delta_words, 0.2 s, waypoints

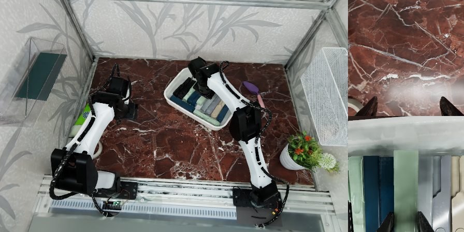R 167 869 597, 18 94 29, 79 4 -61, 25. L -202 806 446, 2 94 34, 100 0 -5, 74. Camera 950, 1 88 47, 100 -1 0

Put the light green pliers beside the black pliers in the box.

R left 1 up 3 away 1 tipaway 0 close 11 L open 1
